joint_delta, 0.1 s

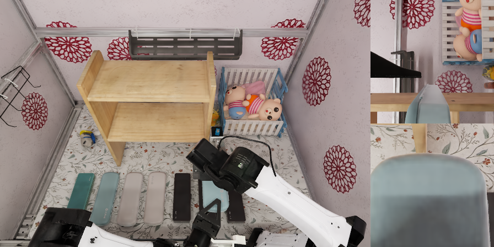R joints 53 70 80 -78 29 47, 206 -155 276, 60 -3 -80, -1 -100 3, 91. L joints -98 105 60 42 -69 87, 87 -151 250, 87 -50 0, 1 1 -100, 20. Camera -127 -64 883, 64 0 -77, 0 -100 0

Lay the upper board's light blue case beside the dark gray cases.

R502486460539502502501 L500500500500500500480
